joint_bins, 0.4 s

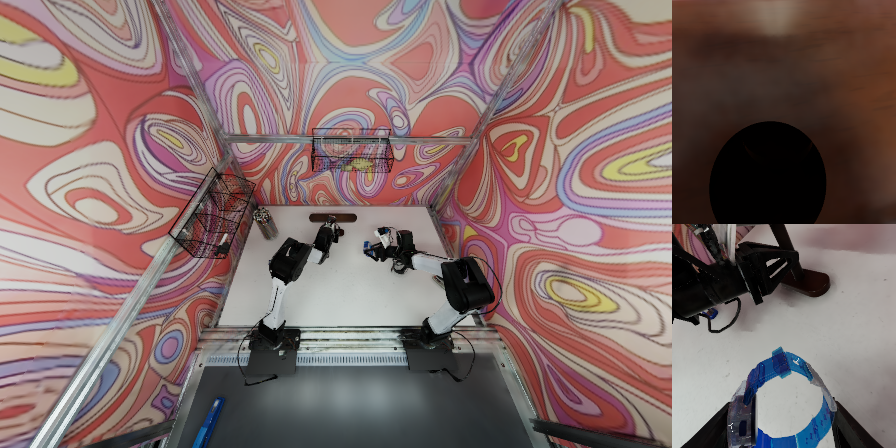R joints 13 97 45 11 -42 0, 366 -107 96, 40 78 -49, 66 -61 -44, 65. L joints -28 128 65 46 -12 -3, 528 77 65, 93 -24 -30, -25 -97 0, 20. Camera -108 64 896, 62 0 -78, 0 -100 0

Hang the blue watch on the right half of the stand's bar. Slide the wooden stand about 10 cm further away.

116 170 141 207 98 202 175 128 128 128 128 128 128 0
